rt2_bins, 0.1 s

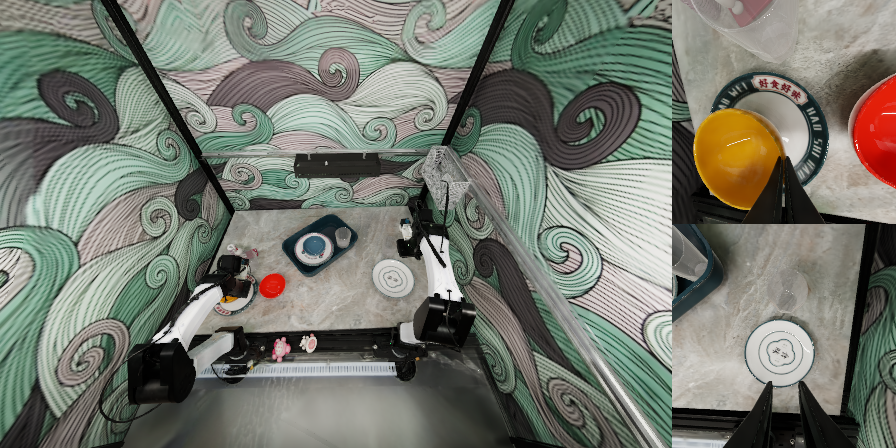R 298 -344 206, 32 3 -95, 9 -100 0, 28. L 205 336 80, 29 18 -94, -9 -97 -22, 4. Camera -135 -70 894, 65 0 -76, -1 -100 -1

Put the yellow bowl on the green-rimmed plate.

0 128 128 128 128 128 128 179 128 128 125 128 128 128 255
